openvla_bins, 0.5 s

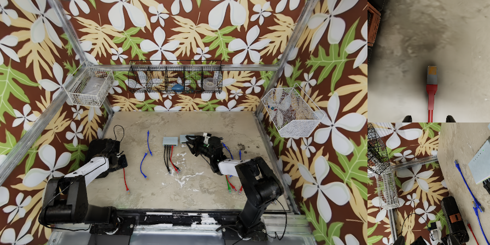R 22 97 860, -75 -37 55, 1 83 56, 42. L -366 245 904, -12 34 93, 93 -30 23, 29. Camera 886, -2 -65 -76

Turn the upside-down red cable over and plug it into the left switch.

127 128 128 128 127 127 112 128 126 135 128 132 132 80
